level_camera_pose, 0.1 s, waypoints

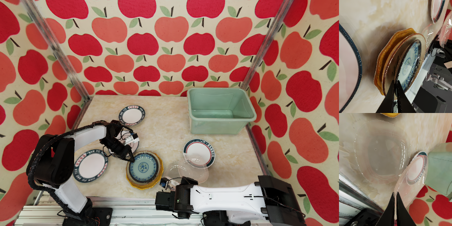R 87 713 171, 19 80 57, 25 -60 76, 5. L -192 739 290, 60 74 -31, 65 -67 -35, 6. Camera 793, 0 77 63, 100 0 0
R522678293519580557525440576005 L452685323560574469565433465006

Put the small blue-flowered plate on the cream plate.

R506674296496577563504437578000 L451686322557576469567435464014
